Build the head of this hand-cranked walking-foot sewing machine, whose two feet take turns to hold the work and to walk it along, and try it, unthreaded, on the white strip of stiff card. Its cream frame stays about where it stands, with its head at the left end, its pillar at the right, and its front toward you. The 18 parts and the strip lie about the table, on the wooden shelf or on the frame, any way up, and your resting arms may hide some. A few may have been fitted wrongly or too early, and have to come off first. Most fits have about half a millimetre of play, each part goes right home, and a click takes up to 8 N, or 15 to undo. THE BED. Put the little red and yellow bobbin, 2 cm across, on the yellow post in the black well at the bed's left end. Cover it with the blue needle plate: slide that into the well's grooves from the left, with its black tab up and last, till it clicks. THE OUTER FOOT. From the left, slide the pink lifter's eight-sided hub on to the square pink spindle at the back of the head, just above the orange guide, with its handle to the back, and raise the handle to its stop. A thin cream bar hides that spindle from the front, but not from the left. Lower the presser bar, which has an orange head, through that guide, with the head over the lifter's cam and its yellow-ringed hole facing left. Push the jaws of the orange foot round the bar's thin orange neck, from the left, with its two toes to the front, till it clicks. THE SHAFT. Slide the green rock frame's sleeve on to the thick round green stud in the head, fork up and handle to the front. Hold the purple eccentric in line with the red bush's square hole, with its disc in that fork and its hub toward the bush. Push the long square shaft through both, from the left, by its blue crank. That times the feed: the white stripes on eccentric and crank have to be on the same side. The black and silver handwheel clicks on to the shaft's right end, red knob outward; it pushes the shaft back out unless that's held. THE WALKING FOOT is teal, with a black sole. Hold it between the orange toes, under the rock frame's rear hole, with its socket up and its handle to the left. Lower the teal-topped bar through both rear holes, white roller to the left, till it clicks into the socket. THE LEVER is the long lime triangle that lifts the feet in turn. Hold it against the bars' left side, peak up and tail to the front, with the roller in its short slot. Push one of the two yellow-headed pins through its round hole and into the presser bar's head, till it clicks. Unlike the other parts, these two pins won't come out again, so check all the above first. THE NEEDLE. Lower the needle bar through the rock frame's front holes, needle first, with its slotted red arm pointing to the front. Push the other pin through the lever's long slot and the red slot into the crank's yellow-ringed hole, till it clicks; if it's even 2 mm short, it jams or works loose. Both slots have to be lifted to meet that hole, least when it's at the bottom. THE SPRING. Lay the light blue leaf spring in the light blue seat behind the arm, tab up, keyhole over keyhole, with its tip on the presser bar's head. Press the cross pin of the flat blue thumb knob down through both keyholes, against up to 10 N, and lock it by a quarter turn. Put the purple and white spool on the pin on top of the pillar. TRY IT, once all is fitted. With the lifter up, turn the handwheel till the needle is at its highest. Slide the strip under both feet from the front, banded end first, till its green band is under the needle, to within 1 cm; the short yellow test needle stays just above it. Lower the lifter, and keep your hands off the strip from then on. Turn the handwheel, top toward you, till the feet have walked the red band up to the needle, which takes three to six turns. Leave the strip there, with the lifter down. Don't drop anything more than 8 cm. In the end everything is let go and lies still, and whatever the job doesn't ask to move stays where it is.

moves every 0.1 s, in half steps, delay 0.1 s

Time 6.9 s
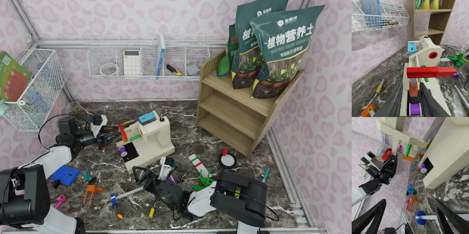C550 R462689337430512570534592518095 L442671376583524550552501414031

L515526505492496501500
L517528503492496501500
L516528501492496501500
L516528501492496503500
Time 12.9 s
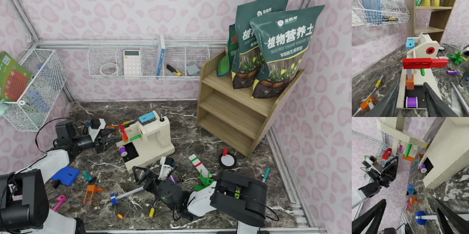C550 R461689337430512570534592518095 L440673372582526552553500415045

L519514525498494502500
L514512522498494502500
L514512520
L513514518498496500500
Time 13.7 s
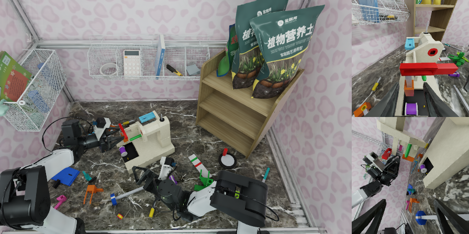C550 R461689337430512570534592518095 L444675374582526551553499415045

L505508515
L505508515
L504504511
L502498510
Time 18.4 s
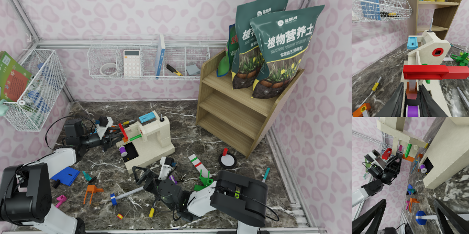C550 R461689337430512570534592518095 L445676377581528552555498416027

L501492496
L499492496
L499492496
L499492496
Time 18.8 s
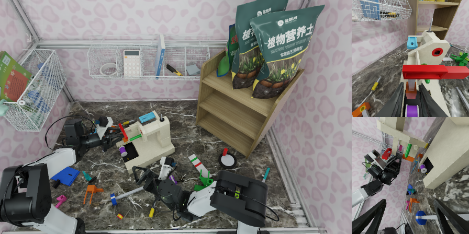C550 R461689337430512570534592518095 L445676376581528552555498416027

L500492498
L500494500
L500494502
L500494502
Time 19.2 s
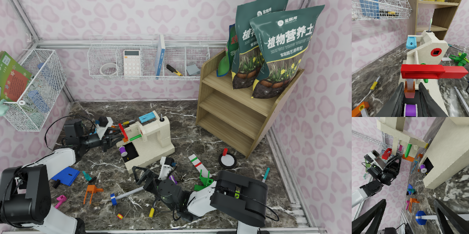C550 R461689337430512570534592518095 L445676376581529552555497416027

L500494502
L500496502
hold
hold
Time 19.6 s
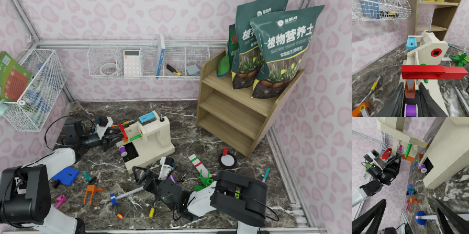C550 R461689337430512570534592518095 L445675376581529552555497416027

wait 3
L500498500502502500473
L500498500502502500473
L500498500502500500490
L502500498500502498491
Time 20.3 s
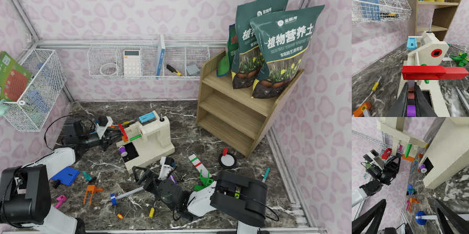C550 R461689337430512570533592518095 L445675376581528552555498416010

L502500498500502498491
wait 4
L502496498
L501490496498500498491
L501486496
L501480496
L502478498
L502472498
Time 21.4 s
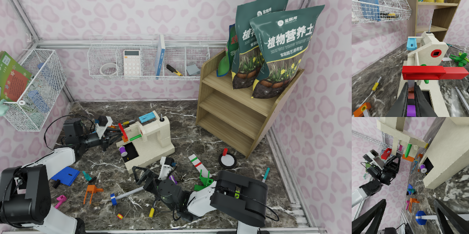C550 R461689337430512570533592518095 L445675376581528552554498416010

L500500500
hold
hold
hold
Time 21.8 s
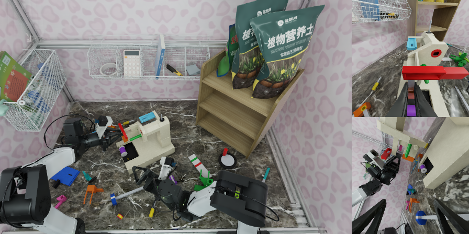C550 R461689337430512570533592518095 L445675376581529552554498416010

L502500498500500500514
L501500496500502500511
L492500487500502498509
L484498479
L473498474
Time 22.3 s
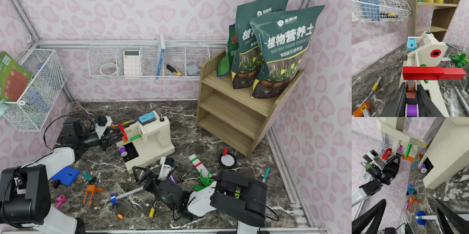C550 R461689337430512570533592518095 L444674376581528551554498416020

L468502471496500501500
L476502468494498501540
L486504466490498502540
L493498465491498504540
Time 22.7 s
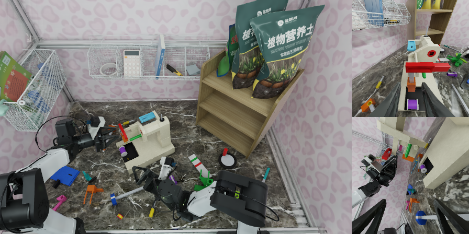C550 R461689337430512570533592518095 L440671374582525552554499416039

L496496466491496504535
L503496471491496504525
L509496474489496504508
L514498477489496504500
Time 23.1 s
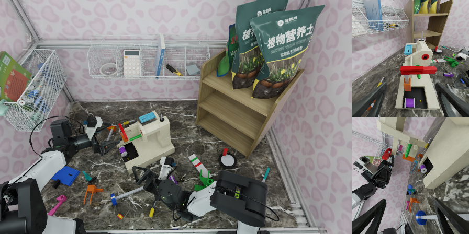C550 R461689337430512570533592518095 L440666370582524552553500415093

L519498480491496504500
L514506487491496504500
L507516493489494504500
L500524498487492505500
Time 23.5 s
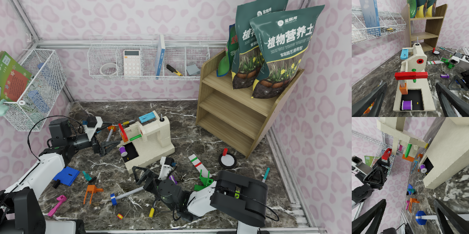C550 R461689337430512570533592518095 L442662366583523551552502414093

L498526500487492505500
L498526500487492505500
L498526500487492505500
L498522500489494504500
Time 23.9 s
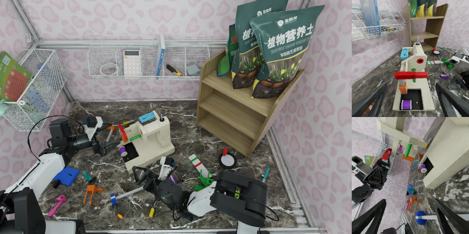C550 R461689337430512570533592518095 L442662366583524551552501415093

L500518498492496503500
L500512498
L500506498
hold
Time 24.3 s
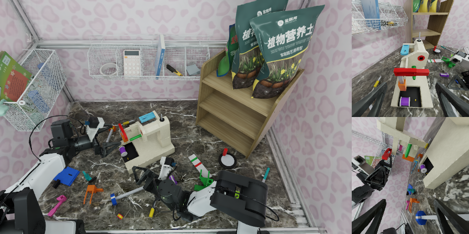C550 R461689337430512570533592518095 L442665367581528552554498416093

hold
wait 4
L508496509504498499500
L515494516
L513494516
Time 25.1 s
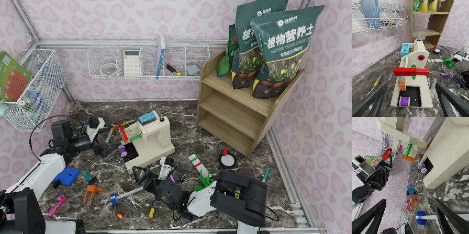C550 R461689337430512570533592518095 L442665366581528552555497416093

L513494518
L510498521
L514500520
L510502519
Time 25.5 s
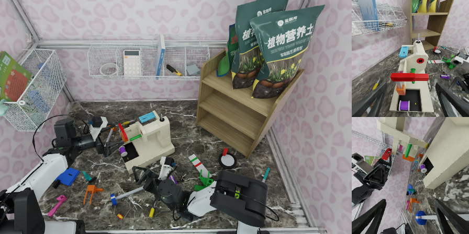C550 R461689337430512570533592518095 L445664367581527552554499416093

L510504519
L511506516500498500500
L515506516498500498500
L509506515
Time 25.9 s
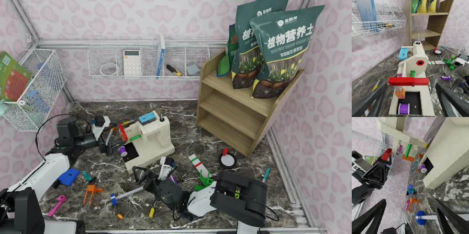C550 R461689337430512570533592518095 L448664368581527552554500416093

L503506514
L499502514
L498502513
L498502513
L500502512
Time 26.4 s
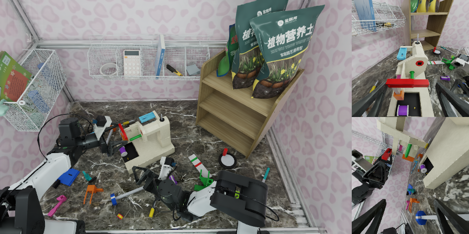C550 R461689337430512570533592518095 L448665368582527551553499415093

L500500512
L499498508
L501496506
L501494504
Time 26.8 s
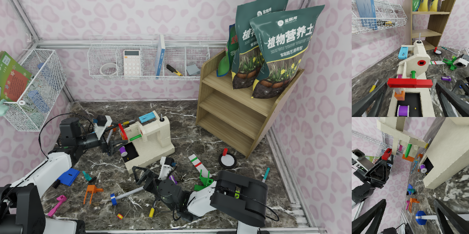C550 R461689337430512570533592518095 L448666369581527552554498416093

L500494502
L500494502
L500494502
hold
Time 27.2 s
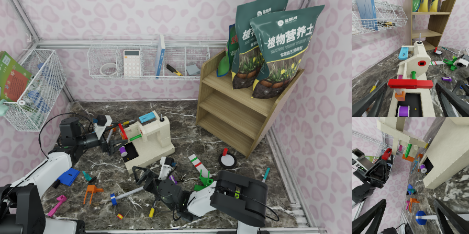C550 R461689337430512570533592518095 L448665370581527552554498416093

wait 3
L500504498
L498506498
L498506498
L498506498
L500504498
L500504498
L500504498
L498504498
L500504498
L500504498
L501504496
L500504498
L500504498
L500504498
L502504498
L501504496
hold
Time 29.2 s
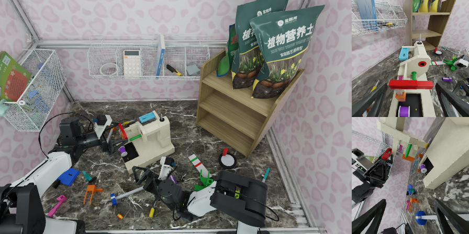C550 R461689337430512570533592518095 L448665370581527552554498416093

hold
hold
hold
L500498500502500500460
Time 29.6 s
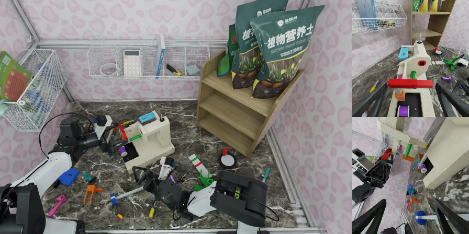C550 R461689337430512570533592518095 L448666370581527552554498416093

L500498500502500500460
L500498498502500500460
L502498498502500500460
L502498498502500500460
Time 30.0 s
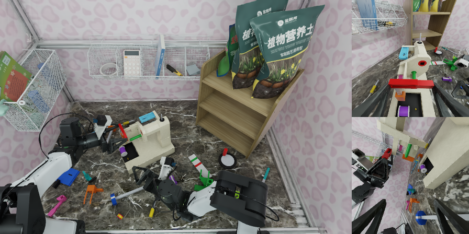C550 R461689337430512570533592518095 L448666370581527552555498416079

hold
hold
hold
hold
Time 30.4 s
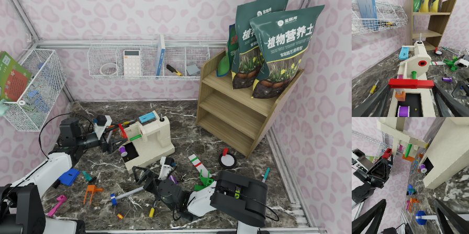C550 R461689337430512570533592518095 L448666370581527552555498416079

L500492498498500502490
L499488496
L500482498
L500476498
L500500500500500500490
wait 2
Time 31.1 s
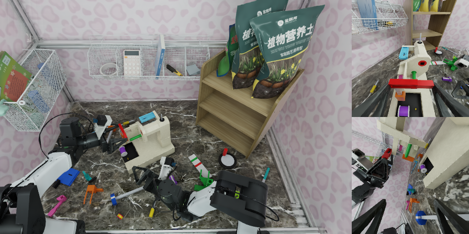C550 R461689337430512570533592518095 L448666370581527552555498416079

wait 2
L498496500496500499490
L498492500491500496490
L498486500493500495490
L500482500495502495490
L500478500495502495490
L498472500497502494490
L498474500497502494490
L500474500497502494490
L500474500497502494490
L500474500497502494490
L500474500497502494490
L498474500497502494490
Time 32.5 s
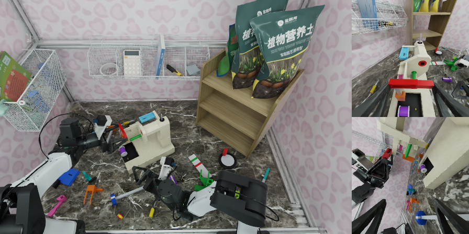C550 R461689337430512570533592518095 L448665370581527552555498416079

L500474500497502494490
L500480500
L500484500
L502490500
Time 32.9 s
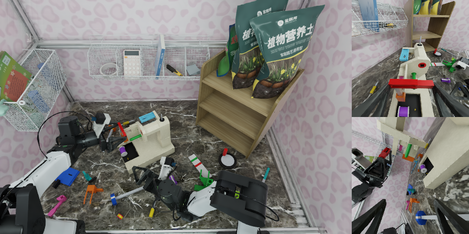C550 R461689337430512570533592518095 L448663370581526552555496416079

L502492500
L502494498
L502494498
L502494498
L502494498
L502496498
L502496498
L502496498
L502496498
L502496498
L502492498498500500490
L502488498496502503490
L500482498
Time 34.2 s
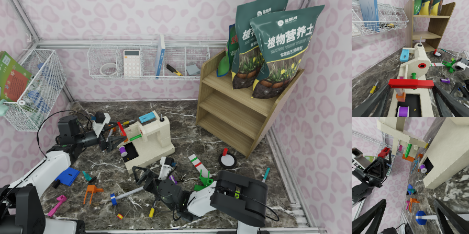C550 R461689337430512570533592518095 L448663370581526552555495416079

L500500500500500500490
L500500500500500500490
hold
hold
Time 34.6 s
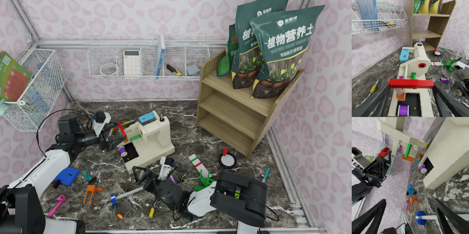C550 R461689337430512570533592518095 L448663370581528551554495416079

L500496502504500499490
L500490502508500501490
L500488502506500501490
L500484500
L500480500
L500476502
L500472502
L503468504506502499490
L508462511511502496490
L513458516517504491490
L511458516517504491490
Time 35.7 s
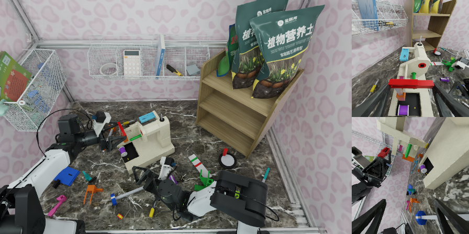C550 R461689337430512570533592518095 L448663370581529551555495416079

L509458517517502491490
L509458517517502491490
L509458517517502491490
L509458517517502491490
L509458517517502491490
L509458517517502491490
L509458517517502491490
L507468515515502493490
L506476513511502494490
L505486513509500494490
L504496511505500495490
L502502510504500497490
L502508510502500498490
L501514508500498498490
L501518508
L499524506496498499490
L497530507494498499490
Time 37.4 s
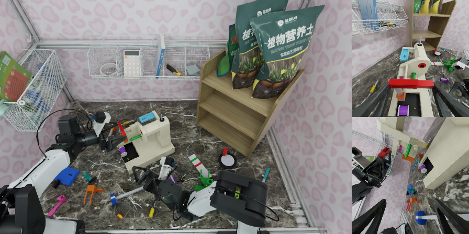C550 R461689337430512570533592518095 L448663370581528551554495416079

L499532506494498501490
L501530506494498501490
L501530506494498501490
L501530506494498501490
L499530506494498501490
L499532506494498501490
L499530506494498501490
L499530506494496501490
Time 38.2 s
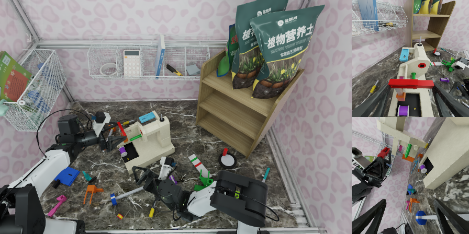C550 R461689337430512570533592518095 L448663370581528551554495416079

L499530506494496501490
L499530506492496501490
L499530506492496503490
L499530506492496503490
